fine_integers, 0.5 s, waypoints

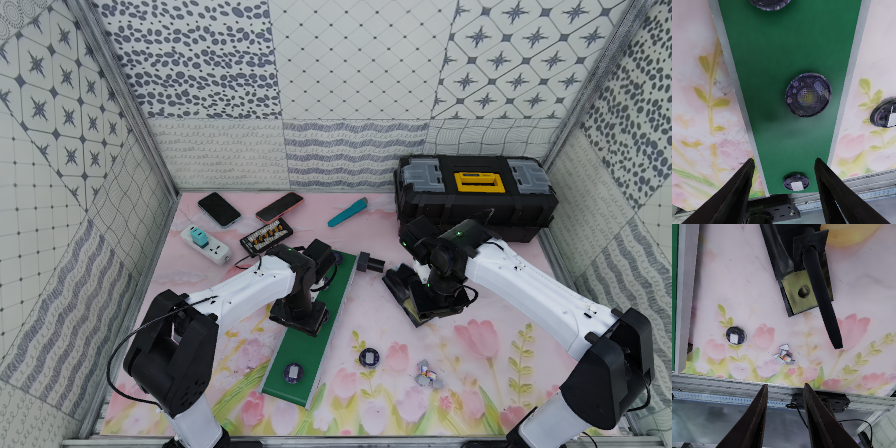R 241 -139 167, 0 0 -100, 17 -99 0, 34. L 251 135 84, -1 1 -100, -38 -93 0, 60. Camera -111 59 887, 64 0 -77, 0 -100 0
24060,-13935,16653,-31302,-2635,-49,3357,25081,13527,8408,-30798,5999,210,5960

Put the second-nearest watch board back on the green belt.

18669,-14216,13036,-31371,-1378,-246,3432,23650,7528,8449,-30905,5474,210,5882
